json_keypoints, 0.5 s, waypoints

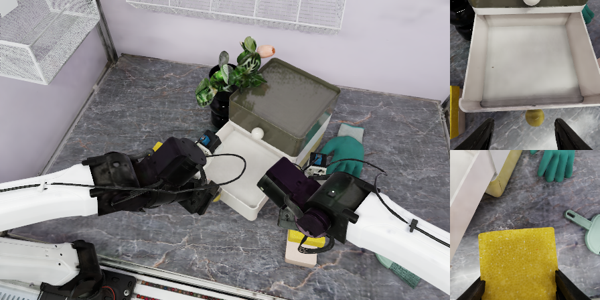R 202 -132 144, 47 -9 -88, -3 -100 9, 59. L 219 89 162, 59 -34 -73, -49 -87 1, 60. Camera -114 -21 765, 57 12 -81, 21 -98 1
{"right": {"points": [145.5, -121.4, 249.1, 203.7, -93.0, 140.6, 200.9, -171.9, 147.4]}, "left": {"points": [148.7, 129.7, 249.7, 199.5, 54.1, 161.9, 239.2, 123.9, 161.5]}}

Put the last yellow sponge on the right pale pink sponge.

{"right": {"points": [145.4, -125.6, 163.2, 206.6, -103.4, 56.7, 203.5, -171.3, 62.7]}, "left": {"points": [132.2, 116.1, 235.9, 191.8, 41.7, 152.8, 227.7, 112.8, 153.1]}}
